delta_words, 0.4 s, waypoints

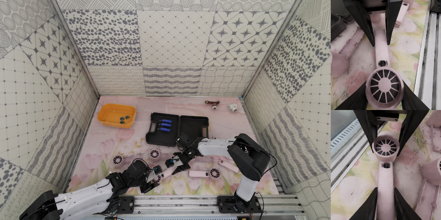R 46 854 280, -60 73 -34, -48 1 88, 31. L -46 852 231, 65 72 24, 35 -1 -94, 58. Camera 886, 1 77 64, 100 -1 0

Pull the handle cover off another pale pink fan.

R right 10 up 55 away 6 cw 1 tipleft 1 close 16 L left 21 down 24 near 14 tipnear 4 tipleft 6 close 18
